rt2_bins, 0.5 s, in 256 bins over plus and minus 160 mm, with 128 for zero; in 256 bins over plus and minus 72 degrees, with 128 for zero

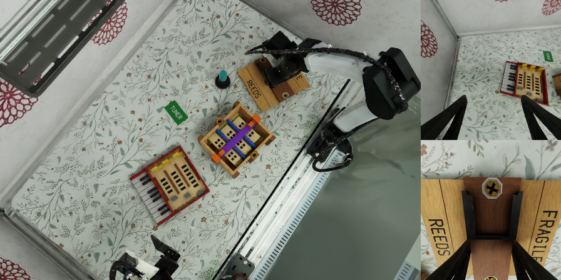R 274 -363 29, 16 -7 -99, -42 -91 0, 62. L 270 330 227, 76 -7 -64, -10 -100 -1, 89. Camera 219 106 985, 11 -15 -98, -81 -59 0

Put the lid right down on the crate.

0 126 133 192 128 128 128 120 128 128 128 128 128 128 10
